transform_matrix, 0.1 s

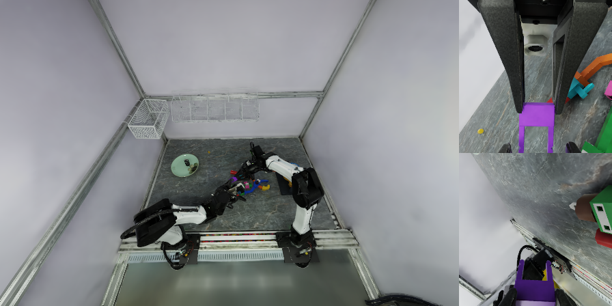R 307 -6 134, -19 83 -53, -43 -55 -71, 27. L 266 29 133, 88 -38 -27, -46 -57 -68, 35. Camera -108 38 889, 62 0 -78, -2 -100 -1
right matrix: 0.883 -0.428 -0.193 0.307 -0.088 -0.554 0.828 -0.006 -0.461 -0.714 -0.526 0.134; gripper: 0.027
left matrix: -0.108 -0.457 0.883 0.266 -0.728 -0.568 -0.383 0.029 0.677 -0.684 -0.271 0.133; gripper: 0.035

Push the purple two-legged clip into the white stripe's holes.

right matrix: 0.899 -0.392 -0.193 0.307 -0.076 -0.576 0.814 -0.005 -0.431 -0.717 -0.548 0.132; gripper: 0.000
left matrix: 0.034 -0.493 0.869 0.233 -0.696 -0.636 -0.333 0.047 0.717 -0.594 -0.365 0.113; gripper: 0.034
